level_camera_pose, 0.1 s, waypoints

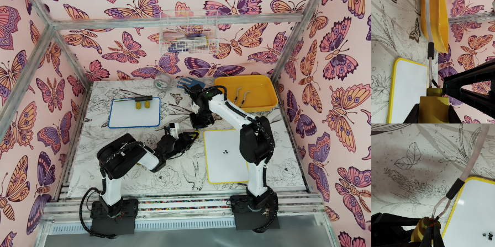R 51 856 484, -18 98 -1, 95 17 25, 2. L 39 879 452, 78 20 59, 23 -97 2, 31. Camera 974, -1 86 51, 100 1 0
R513714371482598499595517525002 L510720363578520559523403502031

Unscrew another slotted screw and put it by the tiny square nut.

R512714371482598499595517527014 L510719363579519559522402502000
